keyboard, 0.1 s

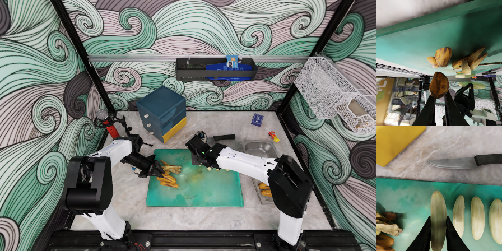R 59 723 410, -8 84 53, 100 4 8, 25. L -124 718 317, 70 70 -15, 21 -1 98, 16. Camera 799, 0 76 65, 100 0 0

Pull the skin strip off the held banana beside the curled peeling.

R> a2 f11 w1 k1 e1 j1 x1 L> f4 x1
